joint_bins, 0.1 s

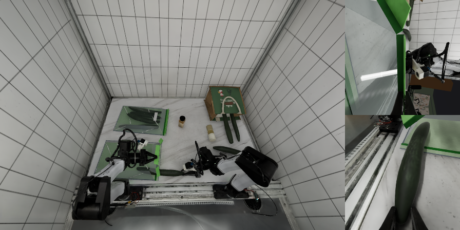R joints 43 88 12 31 -48 -37, 104 -36 17, -18 86 -48, 98 20 -1, 21. L joints -2 64 14 -5 74 -34, 170 135 101, 11 -97 -23, 0 -24 97, 1. Camera -137 67 909, 61 -4 -79, -2 -100 3

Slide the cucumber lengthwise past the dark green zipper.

129 130 128 133 129 131 37 128 128 128 128 128 128 0
